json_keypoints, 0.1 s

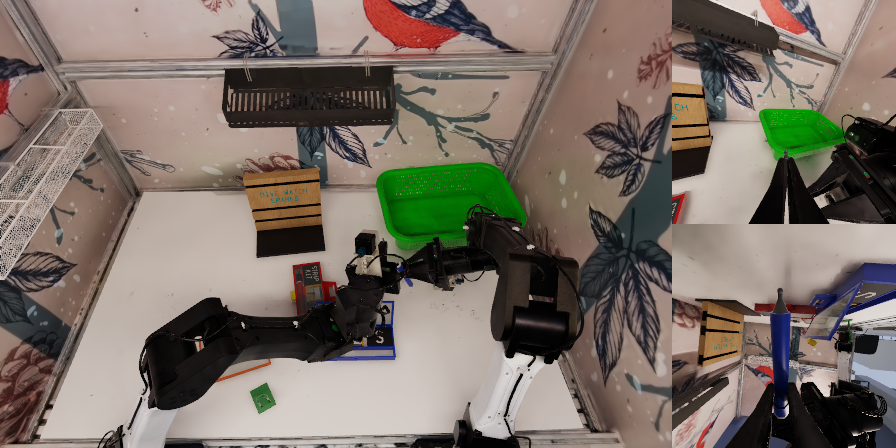R 347 -211 146, 9 91 -40, -99 6 -10, 13. L 355 -157 222, 94 -33 -2, -31 -92 23, 4. Camera -116 -58 876, 63 0 -77, -2 -100 -1
{"right": {"points": [336.2, -320.1, 194.4, 363.1, -211.7, 147.6, 330.8, -209.9, 144.5]}, "left": {"points": [241.8, -117.7, 224.5, 351.5, -167.9, 224.4, 358.9, -146.1, 218.9]}}

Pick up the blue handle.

{"right": {"points": [336.8, -317.0, 205.1, 367.6, -206.6, 168.0, 347.9, -203.4, 166.6]}, "left": {"points": [244.7, -129.2, 223.1, 353.3, -180.4, 231.8, 360.4, -162.4, 226.6]}}
